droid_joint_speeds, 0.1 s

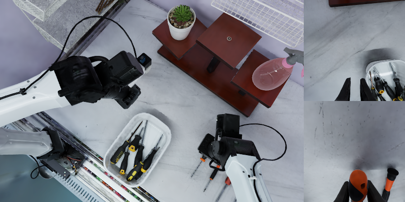R joints 26 106 69 -47 1 26, 310 -150 36, 8 2 -100, 0 -100 -2, 26. L joints -28 80 73 -59 -8 -16, 296 170 191, 40 -7 -91, -18 -98 0, 17. Camera 148 -5 759, 26 17 -95, 57 -82 0

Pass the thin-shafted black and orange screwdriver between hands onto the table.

[-0.01, 0.00, 0.01, 0.01, 0.00, 0.00, 1.00, 0.00, 0.00, 0.00, 0.00, 0.00, 0.00, 0.82]
